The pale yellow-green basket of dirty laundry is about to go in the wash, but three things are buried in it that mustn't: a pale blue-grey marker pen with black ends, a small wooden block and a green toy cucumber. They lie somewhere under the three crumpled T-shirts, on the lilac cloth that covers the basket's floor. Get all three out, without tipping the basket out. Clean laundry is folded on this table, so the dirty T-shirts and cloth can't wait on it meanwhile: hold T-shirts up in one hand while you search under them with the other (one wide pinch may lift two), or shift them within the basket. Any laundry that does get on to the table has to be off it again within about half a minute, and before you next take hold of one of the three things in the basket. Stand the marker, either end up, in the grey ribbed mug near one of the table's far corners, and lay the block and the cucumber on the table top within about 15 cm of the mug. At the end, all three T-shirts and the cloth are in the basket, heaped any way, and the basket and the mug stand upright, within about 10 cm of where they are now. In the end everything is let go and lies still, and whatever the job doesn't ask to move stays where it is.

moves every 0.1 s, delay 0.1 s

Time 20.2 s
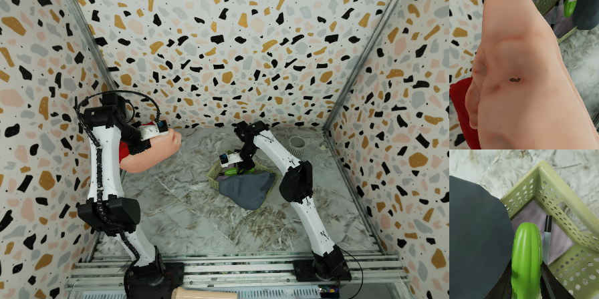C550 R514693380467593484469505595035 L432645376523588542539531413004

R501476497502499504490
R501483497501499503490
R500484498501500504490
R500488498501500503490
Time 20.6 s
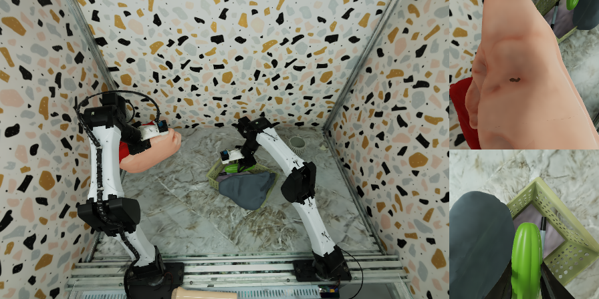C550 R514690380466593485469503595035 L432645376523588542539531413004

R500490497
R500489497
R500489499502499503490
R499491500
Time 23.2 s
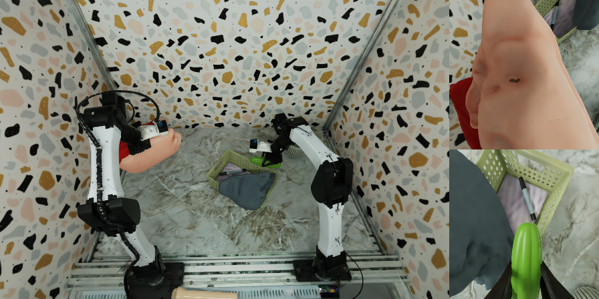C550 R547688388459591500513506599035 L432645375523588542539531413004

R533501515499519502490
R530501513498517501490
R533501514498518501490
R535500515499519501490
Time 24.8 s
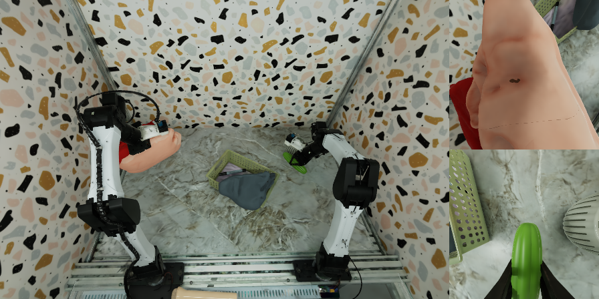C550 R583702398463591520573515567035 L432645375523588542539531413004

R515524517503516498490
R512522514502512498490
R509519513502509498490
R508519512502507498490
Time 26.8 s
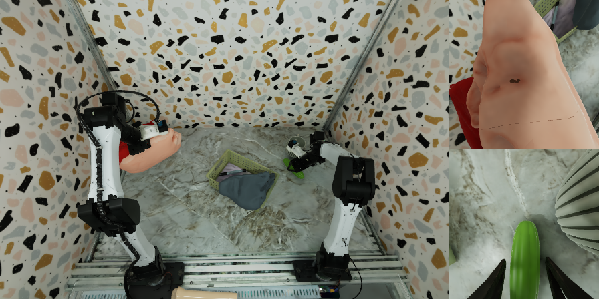C550 R587716402467591527582513555059 L432645375523588542539531413004

R501498503
R500498502
hold
hold
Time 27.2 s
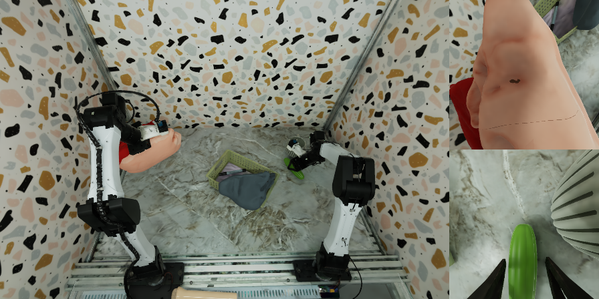C550 R587715403468591528582512555060 L432645375523588542539531413004

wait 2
R499483499
R499466499
R492447497501493499500
R486435493502486498500
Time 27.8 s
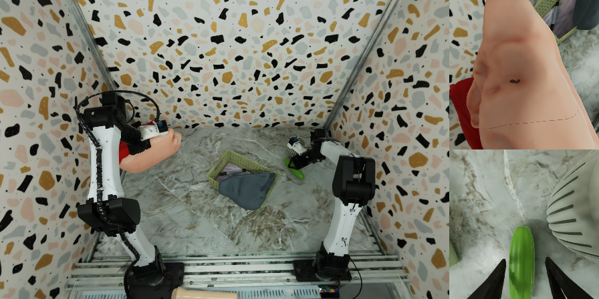C550 R588710405468590528582512555060 L432645375523588542539531413004

R476432487502480496500
R467433483503475496500
R457449478502473496476
R453465475501474496476
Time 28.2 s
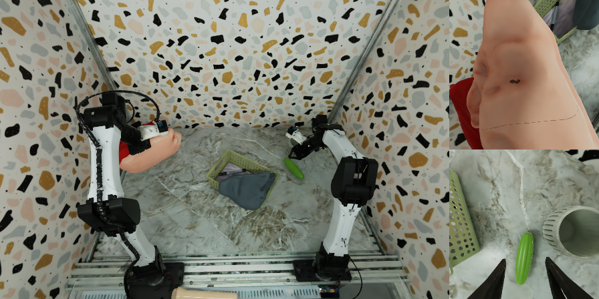C550 R581692407467590528571505570048 L432645375523588542539531413004

R461478475500479497487
R461484478501480497500
R461485482503481497500
R459485485504481498500
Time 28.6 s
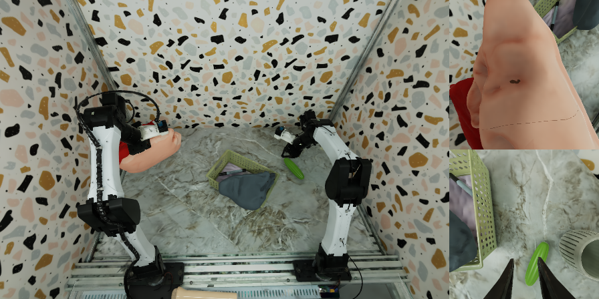C550 R568690402464591520556504583036 L432645375523588542539531413004

R456486486505481497500
R456487487505481497500
R458490488504482497500
R458493488504482497500
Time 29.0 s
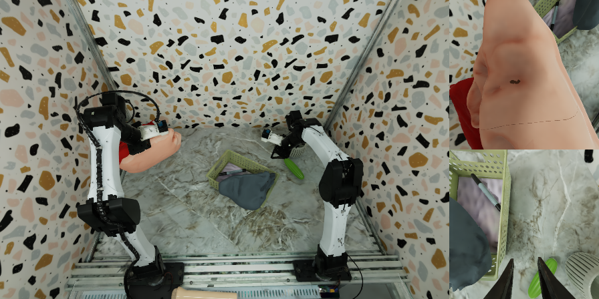C550 R553688399463591517539499592036 L432645375523588542539531413004

R458498488503482497500
R460504488501482496500
R459507488500482495500
R459506487501481495500
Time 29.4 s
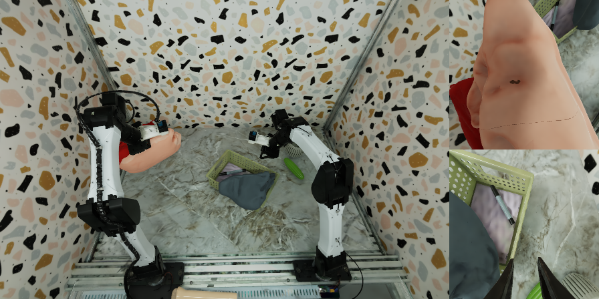C550 R539687398461591515523493597036 L432645375523588542539531413004

R461504486501482495500
R461504485501482495500
R464504487500483495500
R469505487500485496500
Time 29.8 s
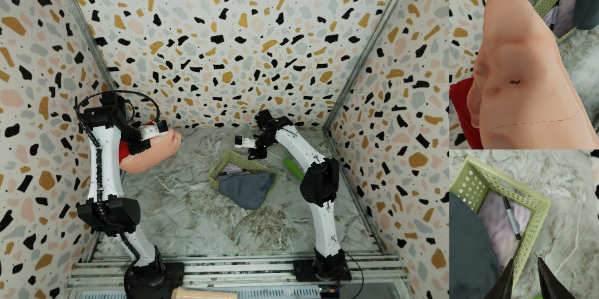C550 R525687396461591512505489599036 L432645375523588542539531413004

R476506487499487496500
R488506487498491496500
R490504489498492496500
R491504490498493496500
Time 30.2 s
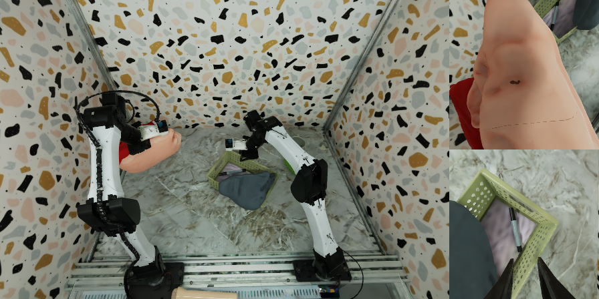C550 R518688395462592510495487599036 L432645375523588542539531413004

R489504490498492497500
R490505488498493497500
R491505487497493497500
R492504488498494497500
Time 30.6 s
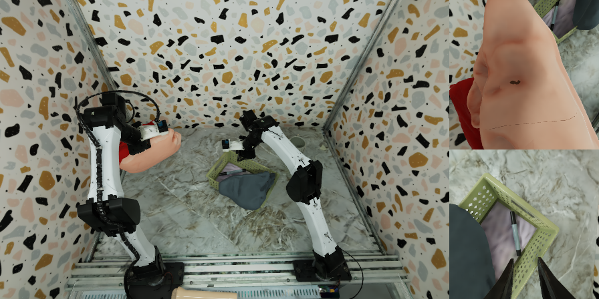C550 R515688394462592509490487599036 L432645375523588542539531413004

R492504490498494497500
R493505489498494497500
R495505490498495497500
R498505490497496497500
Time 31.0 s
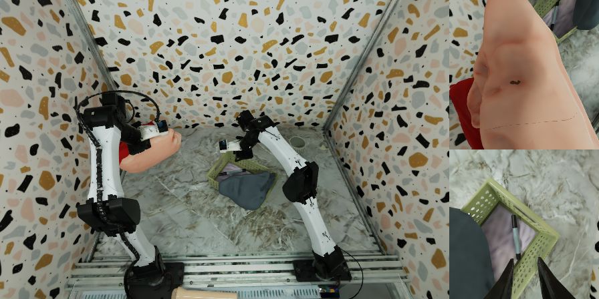C550 R512688394462592509487486598036 L432645375523588542539531413004

R500504491497497497500
R500503492498497497500
R501504491497497497500
R501505491497497497500
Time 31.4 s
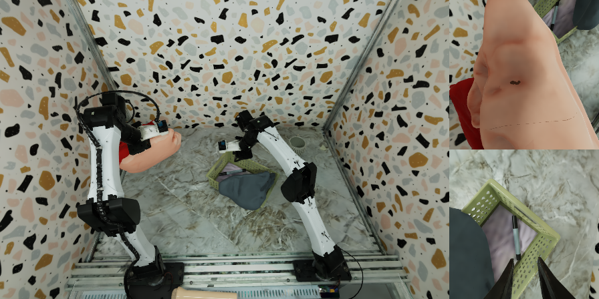C550 R512688393463593508486486598036 L432645375523588542539531413004

R500504493498498498500
R500503494
R501502496
R501499499
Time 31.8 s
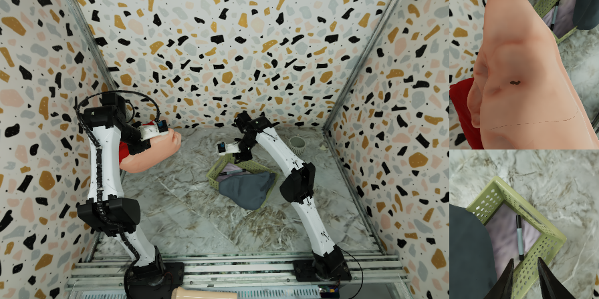C550 R512690391465594505484489598036 L432645375523588542539531413004

R501496501
R500494501
R500494501
R500494501
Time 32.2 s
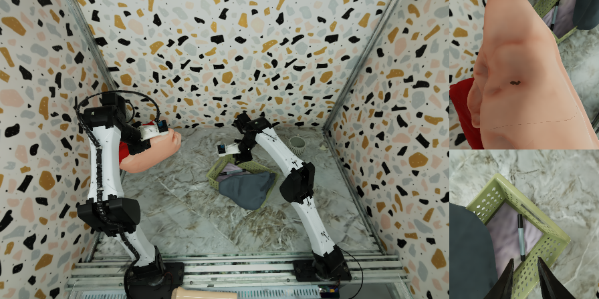C550 R512691391466594504484490598036 L432645375523588542539531413004

R500493502
R500493502
R500493502
R492506500
R485519499500500500500
R483523498
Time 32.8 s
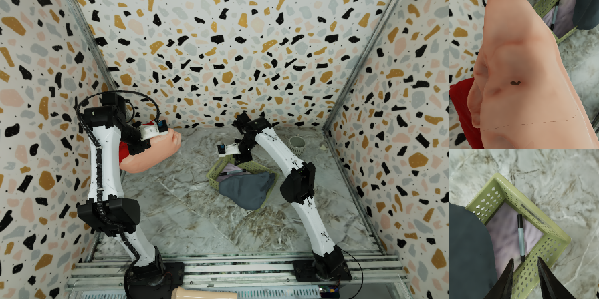C550 R512692391466594504483490598036 L432645375523588542539531413004

R477530500500501499500
R476541499498502498500
R479544500497503497500
R483551501497502497500
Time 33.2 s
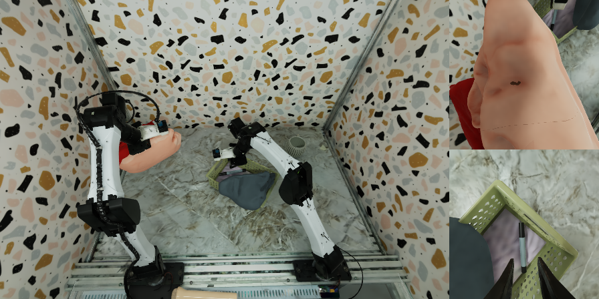C550 R505696389465594506482487598036 L432645375523588542539531413004

R489559501496503497500
R495558501496503497500
R497550503497502498500
R495537505
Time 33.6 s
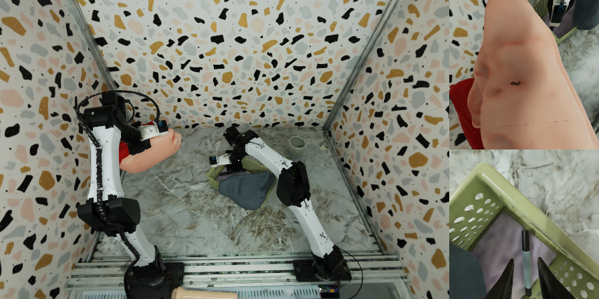C550 R503708388468595503482490598036 L432645375523588542539531413004

R495532504
R497529502
R499526500497501498500
R499523499497501498500
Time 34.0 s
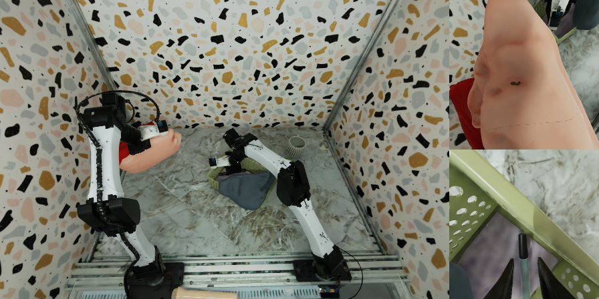C550 R502710390466594506483488598036 L432645375523588542539531413004

R500523498496501498500
R500524498496501498500
R500524497496501498500
R500522497496501498464
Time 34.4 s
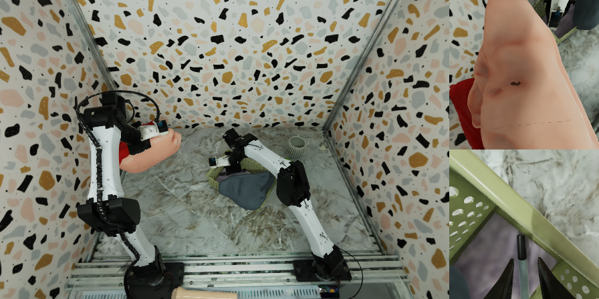C550 R502712390466594506483488598036 L432645375523588542539531413004

R500516497497501498464
R500508498498501499486
R500506497498501499486
R500506497498501499486
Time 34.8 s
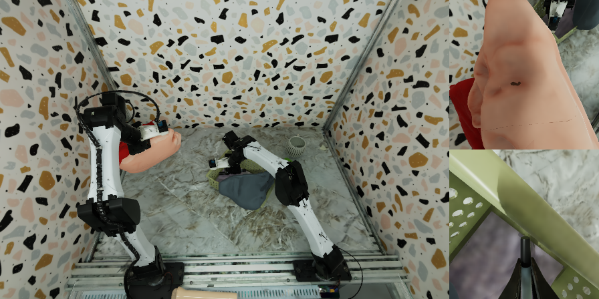C550 R502714390468594505483489598014 L432645375523588542539531413004

R500489497
R500473497
R500452497500500501490
R501433496504499504490
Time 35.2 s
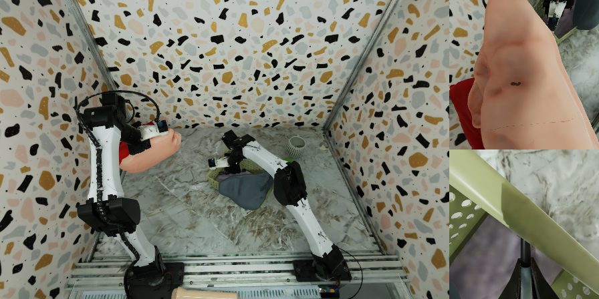C550 R501712391468595504485491598014 L432645375523588542539531413004

R503427496506499505490
R504428495506499506490
R502436496506499506490
R502447497506499505490
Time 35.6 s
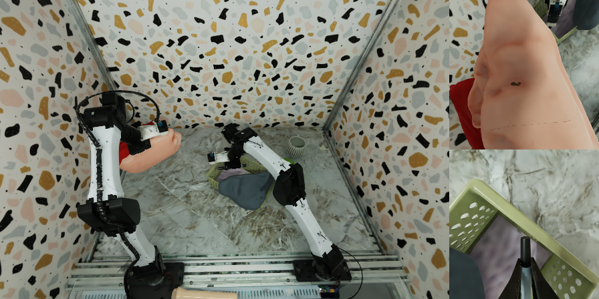C550 R501700391466594507485488598014 L432645375523588542539531413004

R503461496504499504490
R503466496504499504490
R501465498505499504490
R501465499505499505490
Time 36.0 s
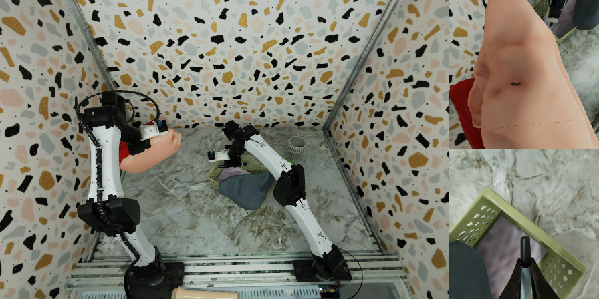C550 R502699390467594505485489598014 L432645375523588542539531413004

R500465500505499505490
R500470501505499504490
R500481501503499503490
R501495501
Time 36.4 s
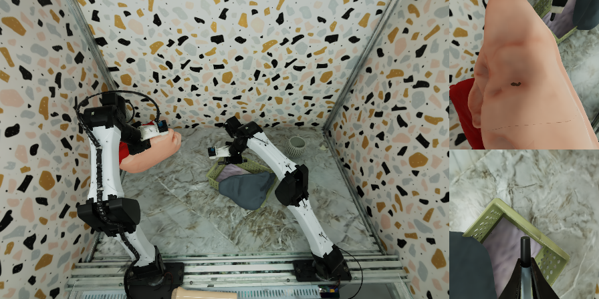C550 R501689390463592510485484598014 L432645375523588542539531413004

R501504500
R500507501
R500506501
R500506501
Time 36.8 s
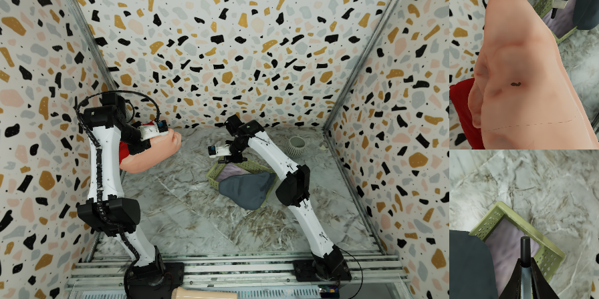C550 R501688389462592510484483597014 L432645375523588542539531413004

R500508501
R499508501
R499508501
R499508501
R500507501
R500506501
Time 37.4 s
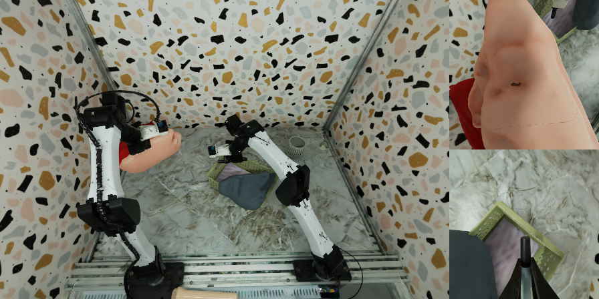C550 R501689389462592509484484597014 L432645375523588542539531413004

R500504501
hold
hold
hold
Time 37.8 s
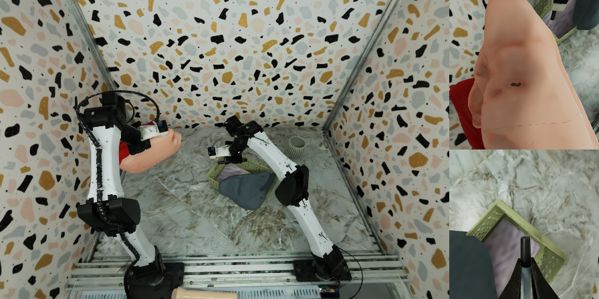C550 R501690389463592509484485597014 L432645375523588542539531413004

hold
R511492507503505504490
R522485513504509508490
R533474519506513512490
R533452530513516517490
R525445530515515518490
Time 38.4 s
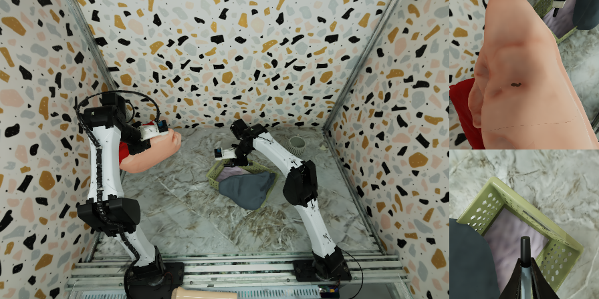C550 R512693392461592510494487599014 L432645375523588542539531413004

R521448526514515518490
R522455524512515517490
R520463519510513515490
R523461520510514515490 L513500501501502499497
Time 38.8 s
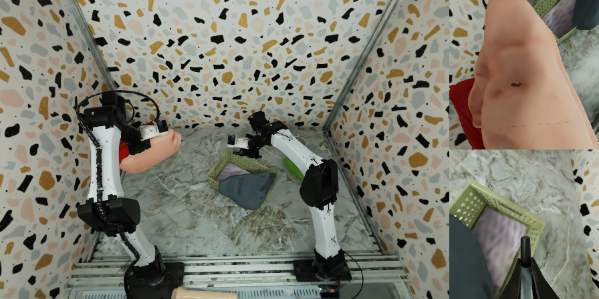C550 R520685399452585524511479597014 L432645375523588542539531413004

R527457523511515516490 L526500501501504499497
R526457521511514516490 L530500501501505498497
R527455521512514516490 L538497502503505498497
R527454521512514517490 L540495503504505497497
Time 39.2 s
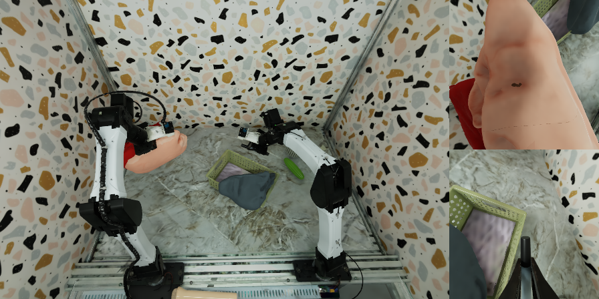C550 R530679405448578535527476593014 L440647376526588539535529411004

R524456519511513515490 L538495503504504497497
R527456520511514516490 L539494504504504497497
R529456520512515516490 L540495505504504497497
R526459517511513515490 L536496505504503498497
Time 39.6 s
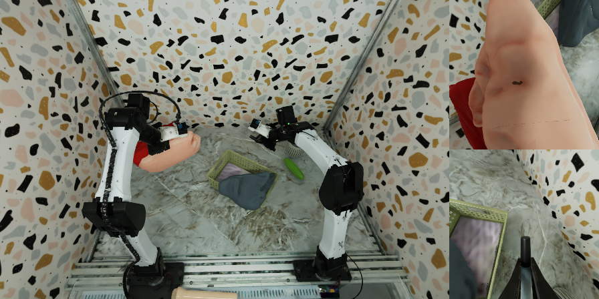C550 R539673411445569546543476587014 L453646376531587538529529409004

R529460519512514515490 L538496505504503497497
R530461521513514516490 L539496505504503497497
R527464518513513515490 L535495506504503497497
R530466520513514515490 L538496506505503497497
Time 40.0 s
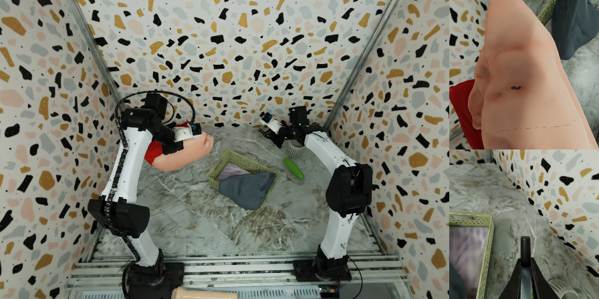C550 R550671417445561557558478579014 L466646376536586537524530408004

R532466521514515516490 L540497508504503497497
R529466519514513514490 L537499509504503498497
R533468521515514514490 L539499510504503497497
R534469522516515515490 L541500513503503497497
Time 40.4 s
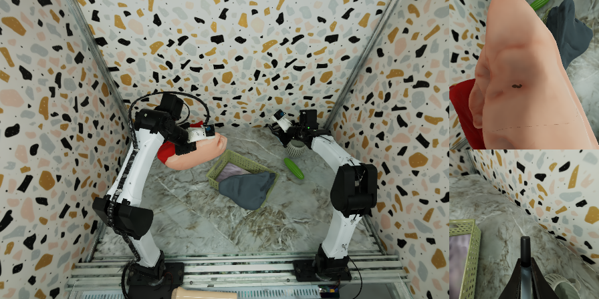C550 R560671423448553567571482569014 L478645375540584536519531407004

R531471520515514514490 L539500515504503497497
R533474521515514514490 L542499516504504497497
R535475523516515514490 L543497514505504496497
R533480522514514513490 L540495514505503496497
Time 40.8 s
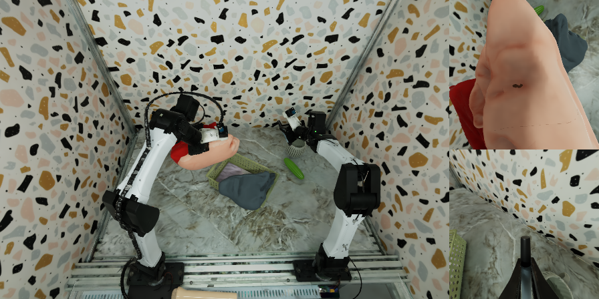C550 R570669429453542578581486556014 L490647376544583534513531406004

R536488523513515514490 L543495513506503496497
R538493525512516514490 L545495513506504496497
R536495522511515513490 L542495513505504496497
R535493520511514511490 L543495514505504496497
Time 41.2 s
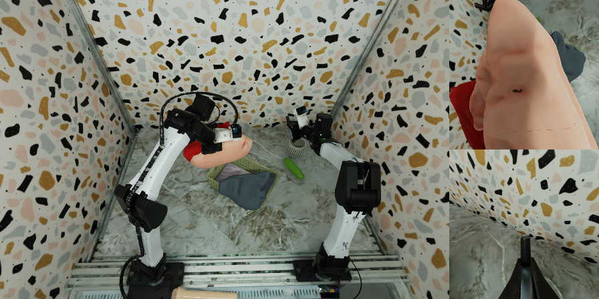C550 R580671435459532586589494545014 L502647377548582532508532406004

R530488517511513510490 L540496513505503496497
R526486515511512509490 L537497510504503496497
R521486511510510507490 L530497508504502497497
R515485508509508505490 L526496509504501497497
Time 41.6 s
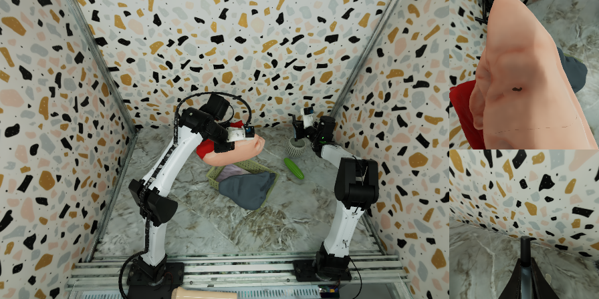C550 R587673440465526590593500536014 L513647378551580531504534406004

R511485505508506503490 L523496509504501497497
R508485503507505502490 L521497509503501498497
R507487502507504501490 L518498507503501498497
R507488502506504501490 L516500506
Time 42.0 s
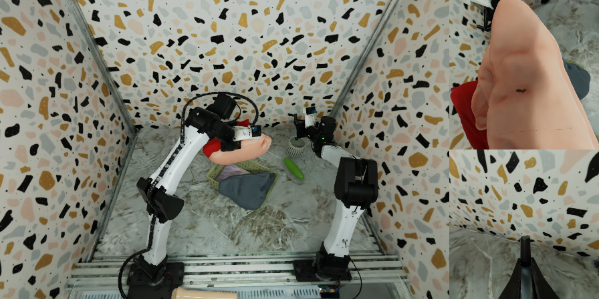C550 R588672441467524591594501534014 L518646380553578532503536407004

R507488502506504500490 L514501504
R506490501505503500490 L515500505502501499497
R505492500504502500490 L516500505
R503493500503501500490 L513500505
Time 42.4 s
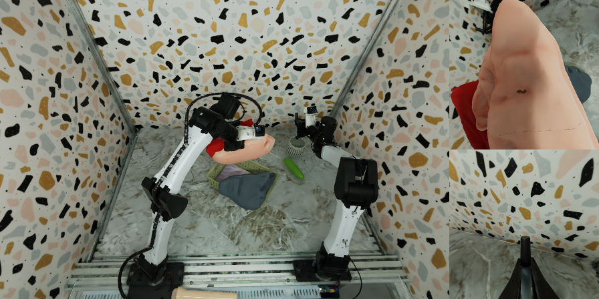C550 R590671441469521593595501532014 L521646380554578532502536407004

R501494500 L510501504
R499495500 L507501503
R498497499 L506501503
R499497499 L506501504
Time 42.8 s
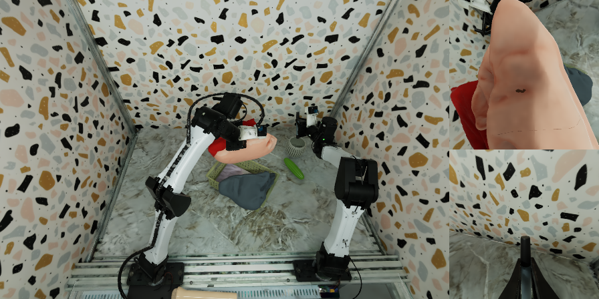C550 R590670441469519593595500531014 L522646380554578531502536407004

R498498499 L506501504
R499498499 L506500504
R499498499 L504499503
R499498499 L502498503
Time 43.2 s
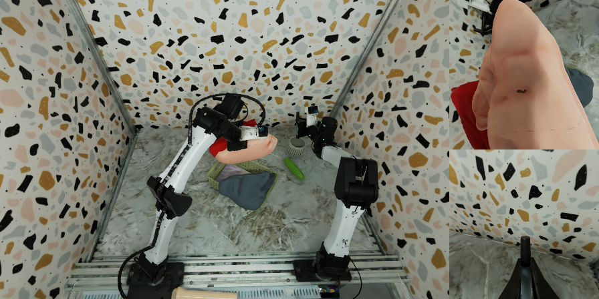C550 R590670441469519593595500531014 L523647381554578532502537407004

R499498499 L500498502
R499498499 L501497501
R499498499 L501497501
L501497501
L501497501
L501498501
R500498500 L500498501
R500498500
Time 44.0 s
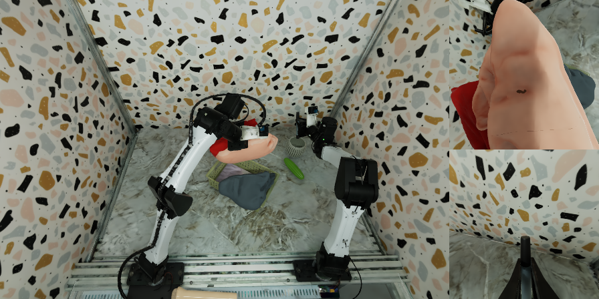C550 R590670441469519593595500531014 L523647381554578532502537407004

R500498500
R500498500
R500498500
R502510498 L497515500497504501497
R504522496 L494530500494507503497
